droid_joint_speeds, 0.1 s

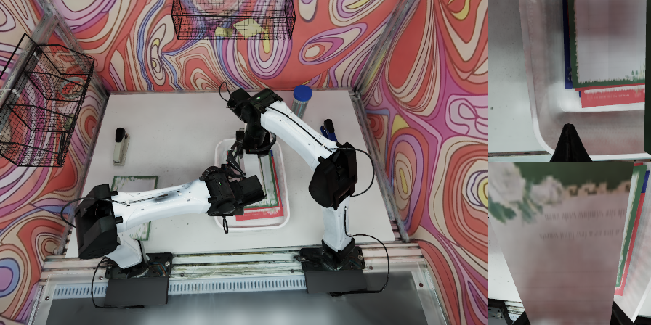R joints 38 116 112 -84 -6 36, 304 -49 172, -2 11 -99, 2 -99 -11, 50. L joints -70 94 72 -61 -17 -67, 154 25 122, 30 0 -95, -2 -100 -1, 0. Camera -128 -10 900, 49 -3 -87, -3 -100 1

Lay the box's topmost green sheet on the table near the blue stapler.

[-0.50, -0.64, -0.96, 0.23, -0.11, -0.46, 0.51, 0.00, 0.00, 0.00, 0.00, 0.00, 0.00, 1.00]
